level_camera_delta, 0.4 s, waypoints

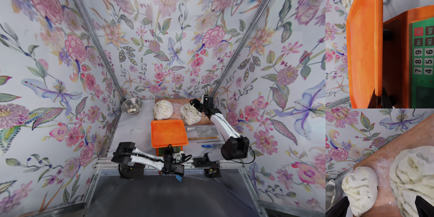R 293 636 568, -24 55 80, 78 60 -17, 92. L 57 740 221, 19 46 87, -5 89 -46, 3. Camera 893, 0 78 63, 100 0 0

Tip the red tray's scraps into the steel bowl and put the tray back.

R500500500500500500501 L492492506508500506497
